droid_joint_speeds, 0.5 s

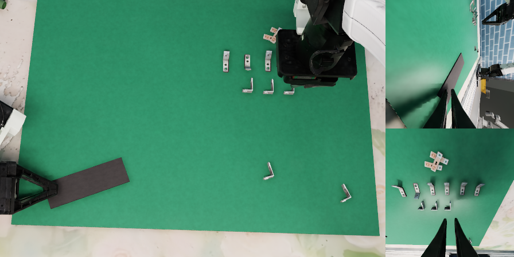R joints 13 110 81 -61 0 14, 347 -232 55, 0 0 -100, -4 -100 0, 14. L joints -9 88 19 3 55 -15, 198 132 19, 9 -85 -52, -19 -53 83, 6. Camera 1 -3 854, 32 -8 -94, -4 -100 7

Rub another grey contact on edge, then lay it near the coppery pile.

[0.39, -0.53, -0.73, 0.21, 0.00, -0.02, 0.75, 0.00, 0.00, 0.00, -0.01, 0.00, 0.00, 0.92]
